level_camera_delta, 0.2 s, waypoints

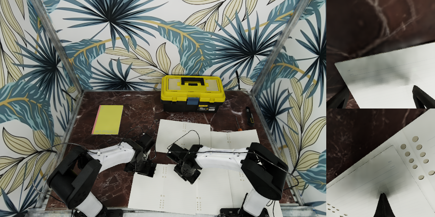R 111 879 287, -5 100 2, 75 5 -65, 0. L -86 877 308, 13 99 -2, 96 -13 -25, 95. Camera 897, 1 78 62, 100 -1 0

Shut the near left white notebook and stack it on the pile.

R513526492497499495500 L527486500496502485499
